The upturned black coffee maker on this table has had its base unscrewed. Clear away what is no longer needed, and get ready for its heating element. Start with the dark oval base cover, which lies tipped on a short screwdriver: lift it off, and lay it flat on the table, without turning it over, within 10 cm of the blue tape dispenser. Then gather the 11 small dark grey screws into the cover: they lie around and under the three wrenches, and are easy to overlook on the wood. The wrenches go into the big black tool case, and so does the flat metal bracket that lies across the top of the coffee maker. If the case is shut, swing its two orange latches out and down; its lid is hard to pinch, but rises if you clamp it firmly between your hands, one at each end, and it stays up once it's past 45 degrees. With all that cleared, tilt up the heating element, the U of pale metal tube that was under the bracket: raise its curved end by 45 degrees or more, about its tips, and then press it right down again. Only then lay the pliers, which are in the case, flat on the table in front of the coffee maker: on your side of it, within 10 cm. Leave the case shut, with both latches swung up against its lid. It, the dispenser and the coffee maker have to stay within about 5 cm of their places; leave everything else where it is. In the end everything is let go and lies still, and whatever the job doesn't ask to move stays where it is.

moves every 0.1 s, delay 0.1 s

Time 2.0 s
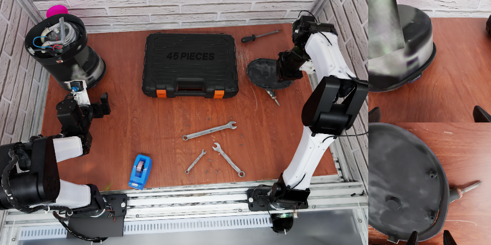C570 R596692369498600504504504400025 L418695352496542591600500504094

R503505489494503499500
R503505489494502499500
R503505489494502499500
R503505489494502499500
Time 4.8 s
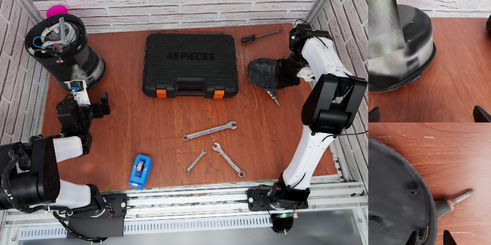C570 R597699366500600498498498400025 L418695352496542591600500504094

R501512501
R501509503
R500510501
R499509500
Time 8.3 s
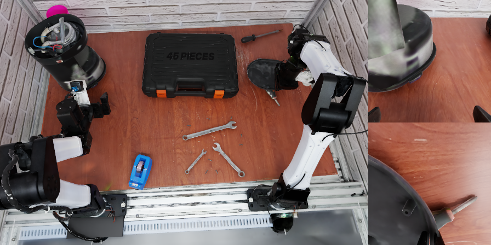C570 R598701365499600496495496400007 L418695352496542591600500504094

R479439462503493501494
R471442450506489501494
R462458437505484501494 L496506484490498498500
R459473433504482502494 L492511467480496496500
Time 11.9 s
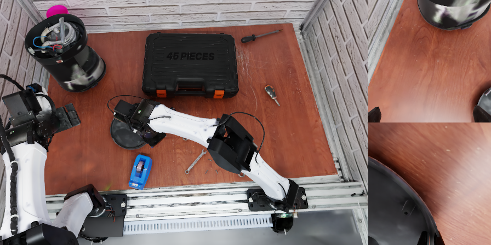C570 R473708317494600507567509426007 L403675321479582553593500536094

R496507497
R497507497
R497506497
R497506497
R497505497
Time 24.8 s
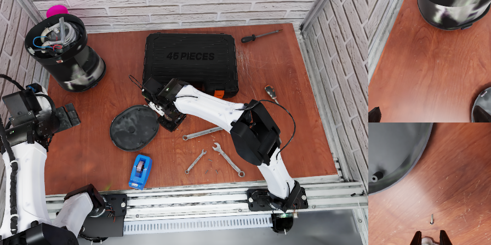C570 R493703327497600505562498578018 L403675321479582553593500536094

R509525494494501497500
R508525495495500497500
R507528494495500497500
R507529492494500497500
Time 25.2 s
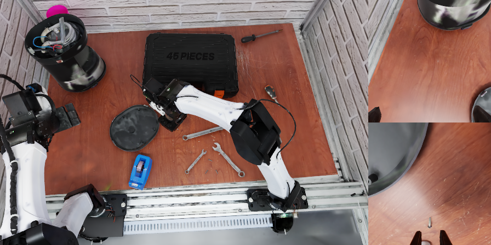C570 R493705327497600505563498578018 L403675321479582553593500536094

R507529492494500496500
R508528492494500496500
R508527491494500496500
R508524491494500496500
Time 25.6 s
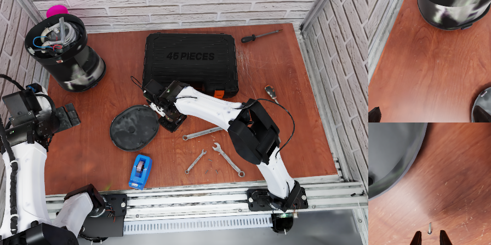C570 R493707327497600505563498578018 L403675321479582553593500536094

R508523492494500496500
R508522492494500496500
R508521492494500496500
R508520492494500496500
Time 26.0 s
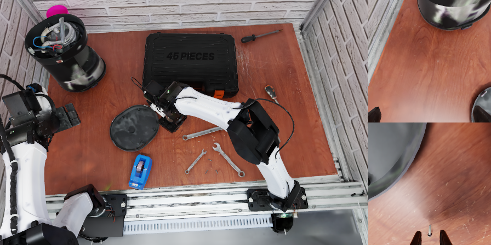C570 R494708327497600505563498578018 L403675321479582553593500536094

R508520492494500497500
R507518492495500497500
R505511494497499498500
R501504497
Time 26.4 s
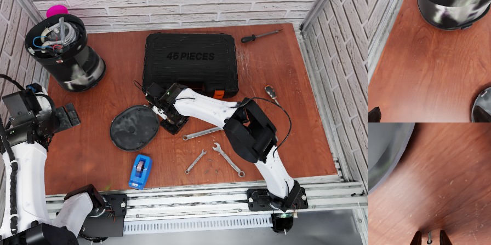C570 R496712326500600501563499578018 L403675321479582553593500536094

hold
hold
R499501499500499500481
R499501499500499500481
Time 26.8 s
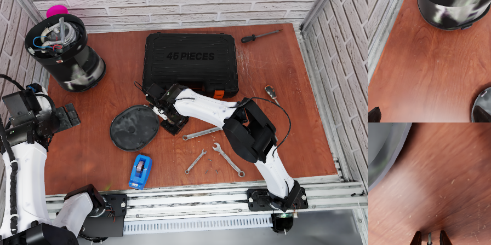C570 R496713326501600500563499578012 L403675321479582553593500536094

R499501499499499500495
hold
hold
hold
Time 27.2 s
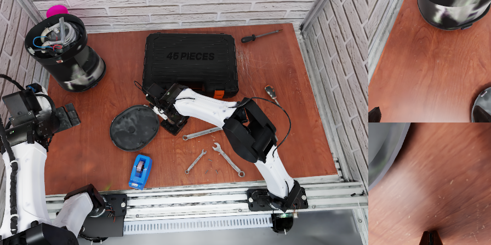C570 R496713326501600500563499578004 L403675321479582553593500536094

hold
hold
hold
hold
hold
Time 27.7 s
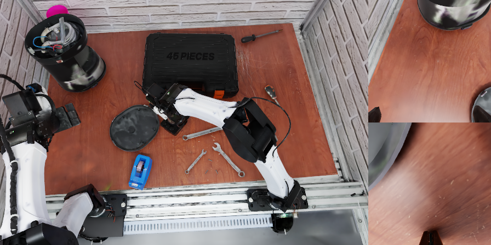C570 R496713326501600500563500578004 L403675321479582553593500536094

hold
R500485499
R501470498
R478455500505497507497
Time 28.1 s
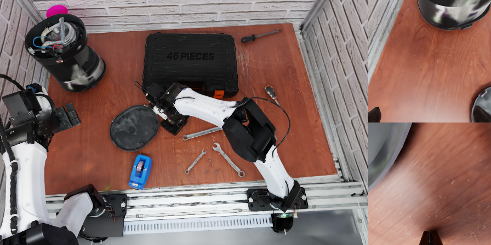C570 R496712326501600499563501578004 L403675321479582553593500536094

R456442503511495514497
R428448502517490523497
R411457499521487528497
R416482497519488525497
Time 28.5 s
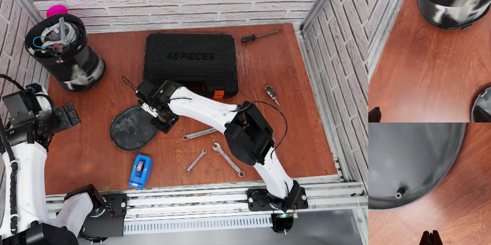C570 R483704325490599505557502582004 L403675321479582553593500536094

R423499500517491521497
R451514504511495513497
R476525505507498506497
R490511507505500503497
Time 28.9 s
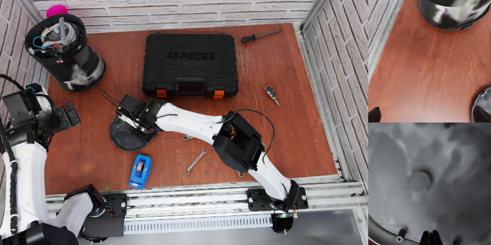C570 R465708320474596511547503588004 L403675321479582553593500536094

R494498508505501503497
R494492508505501504497
R494492508505501503497
R496492507505501503497
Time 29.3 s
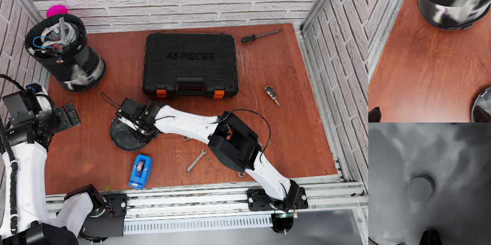C570 R464711320473596512547502588004 L403675321479582553593500536094

R497493506504501502497
R498493505504501502497
R498493504503501501497
R499493503
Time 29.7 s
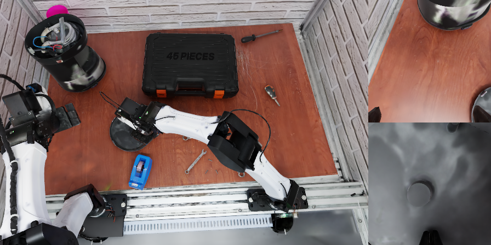C570 R463711321472595513547502588004 L403675321479582553593500536094

R499493502
R499493501
R499493500
R499494500
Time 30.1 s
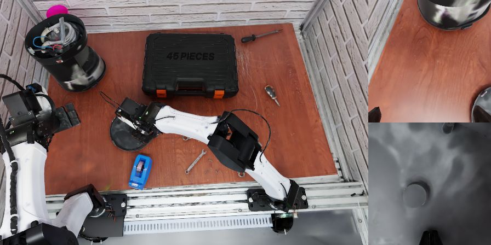C570 R463711322472595515548500588004 L403675321479582553593500536094

R498494500
R498494500
R498494500
R498494500
R499494500
R499495499
R499497499
hold
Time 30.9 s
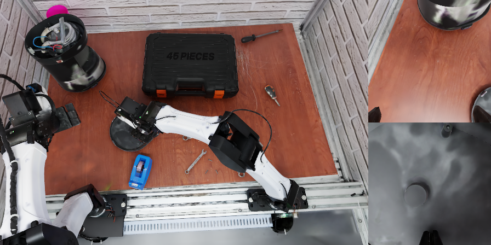C570 R463710322471595515548500588004 L403675321479582553593500536094

hold
hold
R500501500500500500516
R500501500500500500516
R500501500500500500512
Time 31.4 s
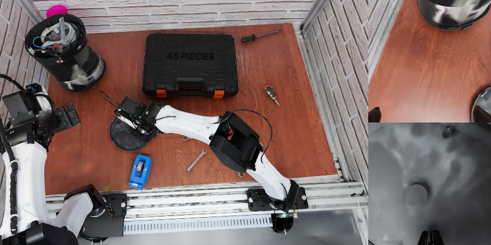C570 R463709322471595515548500588012 L403675321479582553593500536094

hold
hold
hold
R503490499499500499500
R506479497
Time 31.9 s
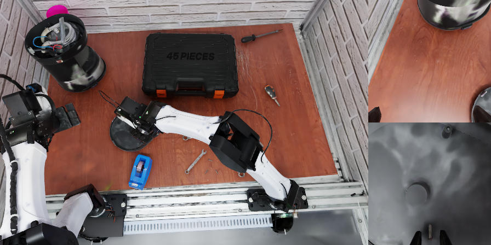C570 R463710322471595515548500588018 L403675321479582553593500536094

R527470501498499496500
R545463507498497495500
R568473512496495491500
R585490515494494487500
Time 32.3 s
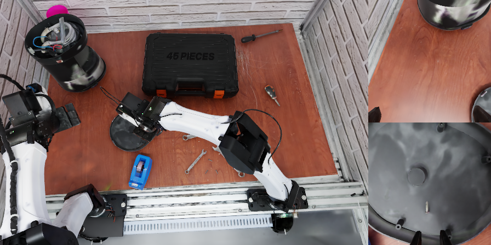C570 R469700322473595515546499589018 L403675321479582553593500536094

R594507514491492483500
R593514509489490481500
R589511506489488483500
R586506506490487485500
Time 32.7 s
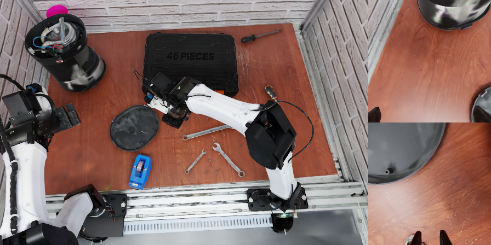C570 R496698330487599509544497590018 L403675321479582553593500536094

R582507507492488488500
R577511508493489490500
R555521502494491492500
R535529496495492494500
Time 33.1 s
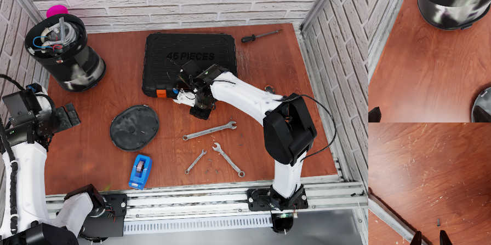C570 R520700336496600503538498592018 L403675321479582553593500536094

R516523494496494497500
R506516495497495498500
R504509498498497499500
R504508497498498499500
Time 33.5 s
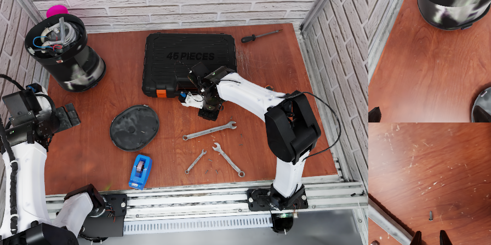C570 R526704336499600502534499594018 L403675321479582553593500536094

R505508496497499498500
R506508495497499498500
R506508495497499498500
R505508495497500498500
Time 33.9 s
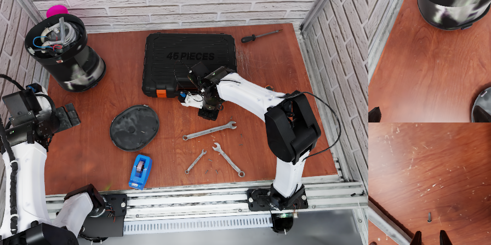C570 R526704336499600502532499595018 L403675321479582553593500536094

R503506497497500499500
R502504498
R502504498
R502503498
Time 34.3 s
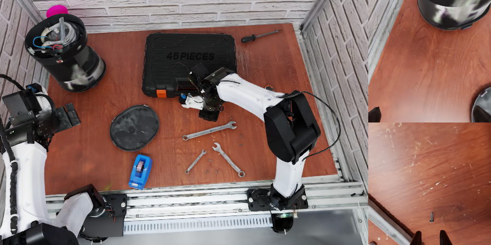C570 R526705335499600501531499595018 L403675321479582553593500536094

R501502499
hold
hold
hold
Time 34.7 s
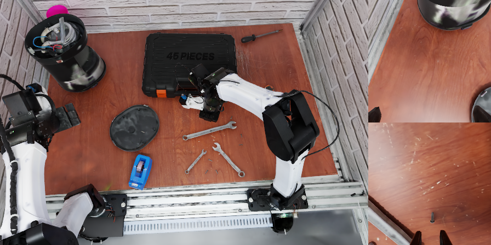C570 R527706335500600499532500595018 L403675321479582553593500536094

R499499500
R499499501
hold
hold
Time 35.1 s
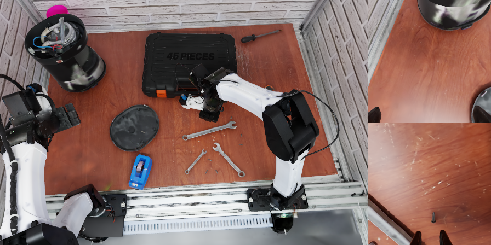C570 R527706334500600499532501595018 L403675321479582553593500536094

R499499501
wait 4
R498504503
R498509506502500500500
R498512506
R498513506
R499512504
R501512502
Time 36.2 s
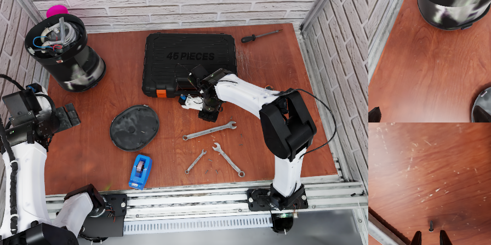C570 R526709336499600499532501595018 L403675321479582553593500536094

R502513500
R503512499
R503511498
R503510498
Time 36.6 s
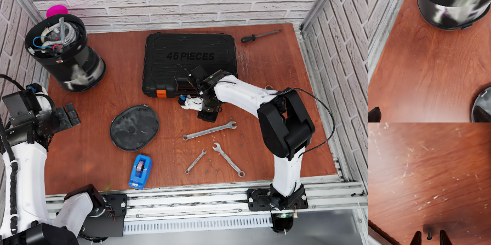C570 R526711336499600500532500595018 L403675321479582553593500536094

R503509498
R503507498
R503506498
R503506498
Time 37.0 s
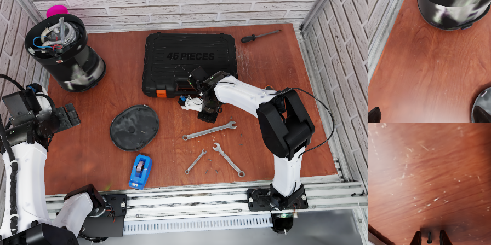C570 R526711336499600500532500595018 L403675321479582553593500536094

R503506498
R503505499
R502503500
R501501501
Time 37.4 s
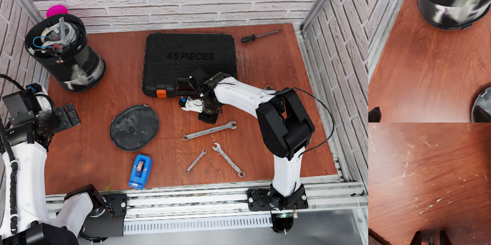C570 R526713335499600500532500595018 L403675321479582553593500536094

hold
hold
R501501501500500499481
R501501501500500499481
R501501499499500499495
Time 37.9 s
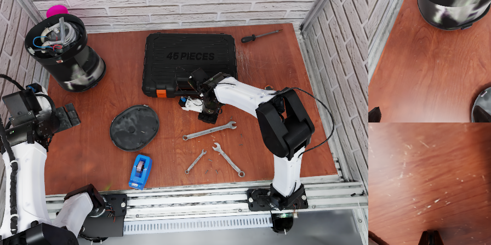C570 R526713336499600501532500595004 L403675321479582553593500536094

hold
hold
hold
hold
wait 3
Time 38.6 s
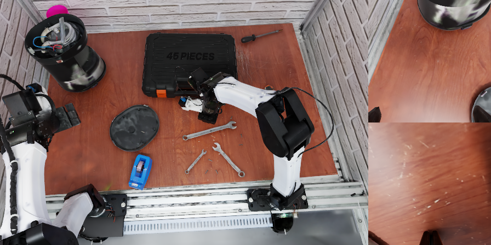C570 R526713336500600500532500595003 L403675321479582553593500536094

hold
R502487497499500499497
R502473494498500499497
R482458495499499503497
R459445499503499508497
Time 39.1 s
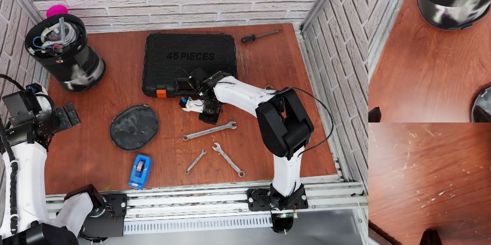C570 R527711334502600497532502595003 L403675321479582553593500536094

R431452499507497515497
R413466492507497519497
R408481486505497521497
R406489489505498522497
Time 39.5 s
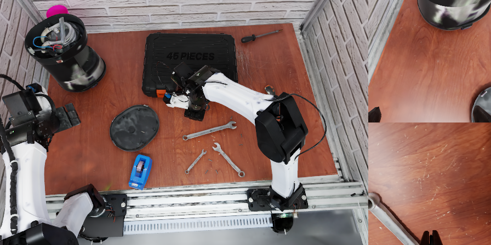C570 R509700333493600503526499597003 L403675321479582553593500536094

R405490493506499522497
R402486495507500523497
R409495497506500521497
R417506497505501518497
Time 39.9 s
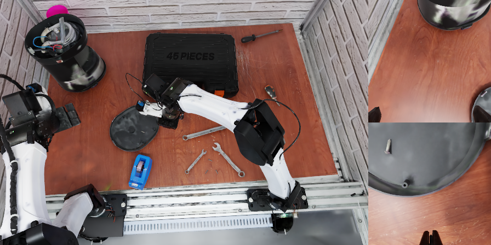C570 R484702328479598505521499598003 L403675321479582553593500536094

R447516499502502512497
R470520500500503508497
R484506502500503508497
R486494503501502508497
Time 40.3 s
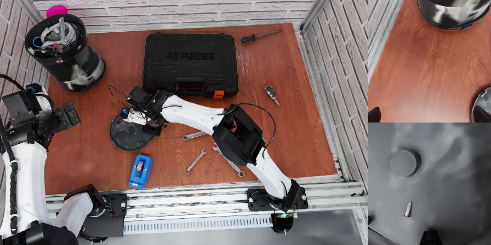C570 R471711325475597506520500598003 L403675321479582553593500536094

R487492503501501508497
R488492503501501508497
R489492503501501507497
R490492502501501507497
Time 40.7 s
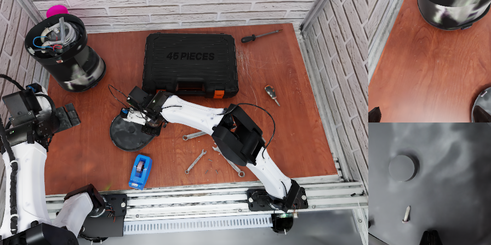C570 R470711326473596506521500598003 L403675321479582553593500536094

R490492502501501506497
R491492502501501506497
R492493501501501505497
R494493501501500504497
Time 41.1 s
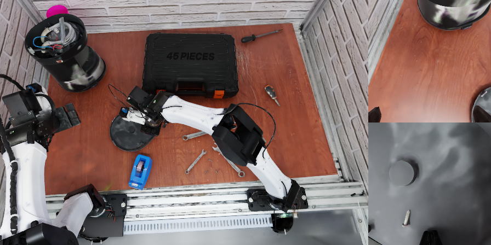C570 R469711326471595507522500598003 L403675321479582553593500536094

R495493501501500503497
R496493500
R498493500
R499494500
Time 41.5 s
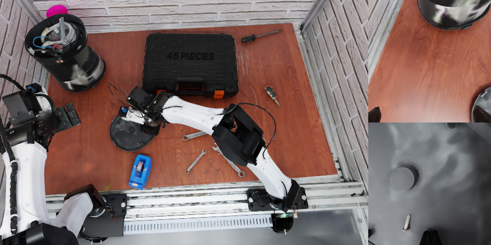C570 R468711326469595507522500598003 L403675321479582553593500536094

R499494500
R499494500
R499494500
R499494500
R499494500
R499494500
R499495500
R500496500
hold
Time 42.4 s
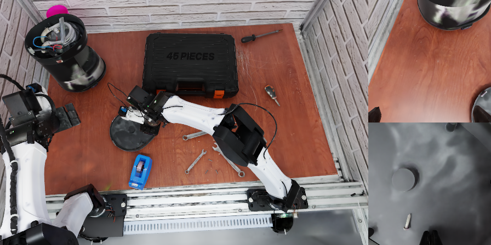C570 R468710326468594507522500598003 L403675321479582553593500536094

hold
hold
hold
R499500500500500500516
R499500500500500500516
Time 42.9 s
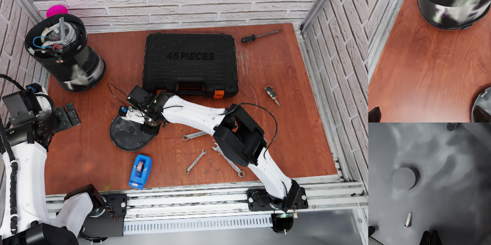C570 R468710326468595507522500598005 L403675321479582553593500536094

R499499500500500500512
hold
hold
R498499501
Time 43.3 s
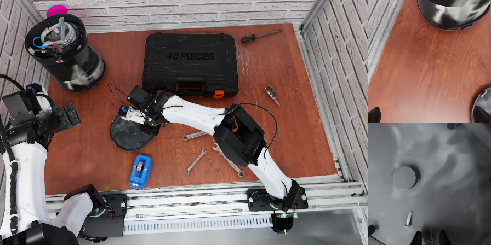C570 R468710326468595507522500598018 L403675321479582553593500536094

R501488499
R505477497499500499500
R524471486498502496500
R542467476498505495500
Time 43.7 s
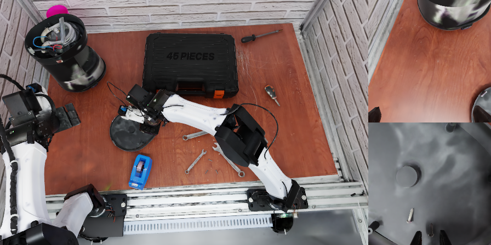C570 R469707326469595507522500597018 L403675321479582553593500536094

R564479464496508490500
R577495458494510486500
R581509456493512483500
R583516455493513480500
